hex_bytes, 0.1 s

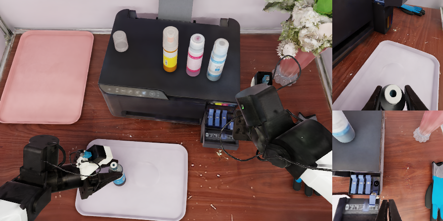R 204 622 303, 8 76 65, 100 -2 -10, 0. L -130 718 203, 83 47 30, 36 -4 -93, 32. Camera 830, 0 89 46, 100 0 0

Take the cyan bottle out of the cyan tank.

800800800800800800FFF8097F77FE804808806D43
